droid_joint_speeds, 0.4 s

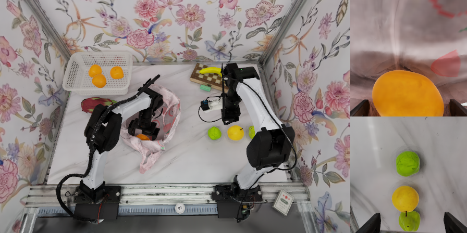R joints 9 101 95 -88 -3 -81, 298 -250 181, -7 3 -100, 100 -1 -7, 73. L joints -34 127 96 -87 6 -20, 245 121 50, -44 18 -88, -23 -97 -8, 94. Camera -89 -37 931, 46 0 -89, -1 -100 -1

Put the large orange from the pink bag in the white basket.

[0.00, 0.00, 0.00, 0.00, 0.00, 0.00, 0.22, 0.00, 0.01, -0.02, 0.01, 0.00, 0.00, 0.01]
